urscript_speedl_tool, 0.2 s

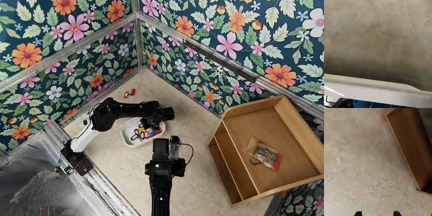R 80 796 242, 50 82 30, 86 -43 -27, 33. L -81 987 559, -26 89 37, 84 2 54, 55. Camera 1010, 0 83 56, 100 0 0

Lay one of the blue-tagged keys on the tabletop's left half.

speedl(in_tool([0.000, 0.000, 0.000, 0.00, 0.00, 0.00]), a=5) # right
rq_move(162) # right
speedl(in_tool([0.001, 0.002, 0.003, 0.01, 0.01, -0.01]), a=5) # left
rq_move(102) # left
